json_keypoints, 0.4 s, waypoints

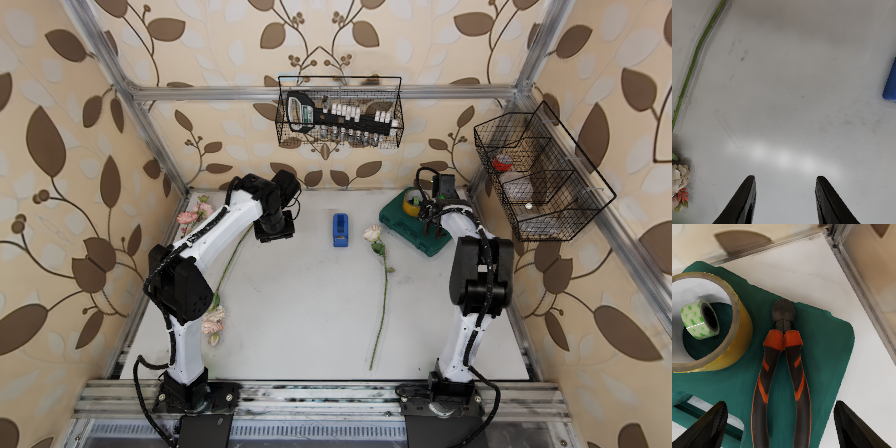R 507 -371 121, 57 -23 -79, -36 -93 1, 73. L 383 123 183, 23 8 -97, 25 -97 -2, 40. Camera -139 -61 899, 62 2 -78, 1 -100 -2
{"right": {"points": [438.7, -343.5, 215.5, 523.8, -328.2, 120.3, 490.4, -414.5, 121.5]}, "left": {"points": [354.8, 114.2, 299.1, 390.3, 94.4, 182.3, 375.3, 152.2, 183.3]}}

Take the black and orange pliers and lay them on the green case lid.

{"right": {"points": [435.2, -343.8, 229.7, 522.7, -328.7, 136.3, 488.2, -416.0, 137.0]}, "left": {"points": [353.9, 113.4, 298.2, 389.9, 94.1, 181.5, 374.8, 152.0, 182.6]}}
